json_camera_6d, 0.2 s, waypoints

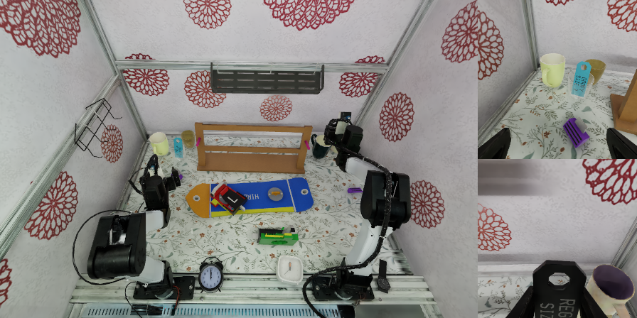R 419 -139 969, 4 -63 78, 100 4 -2, 42. L -320 55 896, -26 -57 78, 96 -19 18, 94. Camera 876, 1 -64 -77
{"right": {"position": [0.419, -0.139, 0.969], "rotation": [0.015, -0.778, -0.628, 0.999, 0.035, -0.021], "gripper": 0.042}, "left": {"position": [-0.320, 0.055, 0.896], "rotation": [-0.051, -0.797, -0.602, 0.965, -0.195, 0.176], "gripper": 0.094}}

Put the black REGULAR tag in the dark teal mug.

{"right": {"position": [0.421, -0.149, 0.986], "rotation": [0.016, -0.794, -0.608, 1.000, 0.026, -0.008], "gripper": 0.025}, "left": {"position": [-0.320, 0.055, 0.896], "rotation": [-0.051, -0.797, -0.602, 0.965, -0.195, 0.176], "gripper": 0.094}}
